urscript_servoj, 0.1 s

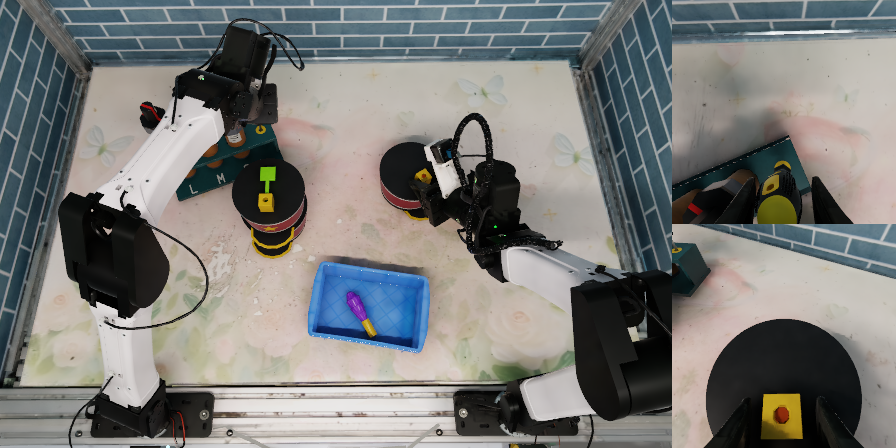R joints 11 94 37 25 -18 -10, 404 -170 86, 73 46 -50, 53 -85 -1, 45. L joints -20 126 114 -45 -12 -17, 531 142 141, 57 1 -82, 0 -100 -1, 42. Camera 10 -12 845, 37 1 -93, 0 -100 -1
servoj([0.2002, 1.6354, 0.6526, 0.4371, -0.3129, -0.1804]) # right
rq_move(135) # right
servoj([-0.3546, 2.1904, 1.9907, -0.7928, -0.2155, -0.2952]) # left
rq_move(143) # left

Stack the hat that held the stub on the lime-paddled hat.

rq_move(154) # right
servoj([-0.3546, 2.1904, 1.9907, -0.7928, -0.2166, -0.2952]) # left
rq_move(163) # left
